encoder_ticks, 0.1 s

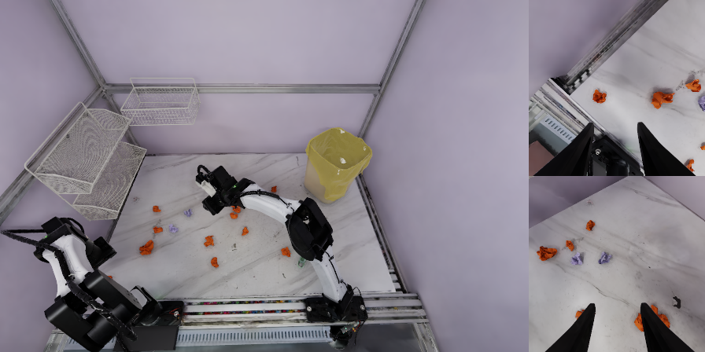R joints 48 122 101 -30 -9 -4, 357 135 139, 32 56 -76, 83 -56 -7, 56. L joints 50 66 50 -62 -1 1, 141 470 120, 13 15 -98, 74 -67 0, 52. Camera -130 -48 897, 63 -3 -78, -3 -100 2
2592,3437,3203,1705,1950,2008,56,2614,2803,2613,1343,2042,2058,52

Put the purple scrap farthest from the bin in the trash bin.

2626,3479,3231,1766,1968,2022,56,2614,2803,2613,1343,2042,2058,52
